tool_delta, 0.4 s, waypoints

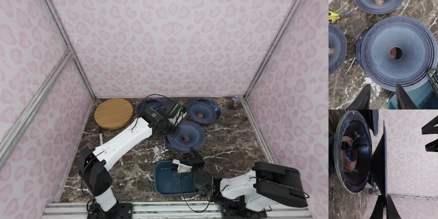R 140 748 355, -12 9 99, -4 -100 9, 2. L 49 672 426, 35 86 37, 73 0 -68, 38. Camera 906, 0 77 64, 100 0 0

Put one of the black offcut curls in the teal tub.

R499507495501496495501 L500500500500500500499
